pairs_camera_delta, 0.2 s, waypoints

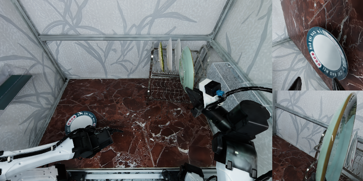R 200 -4 462, -49 -67 56, 84 -53 10, 6. L -257 222 681, -35 -15 92, 12 97 20, 40. Camera 799, 0 -64 -77

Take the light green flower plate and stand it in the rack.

R: position x=+27 y=-6 z=-5 rotation rx=-4.8 ry=+0.6 rz=+9.5 grip=-6 | L: position x=-20 y=+18 z=+10 rotation rx=+5.9 ry=-4.8 rz=-4.5 grip=+1
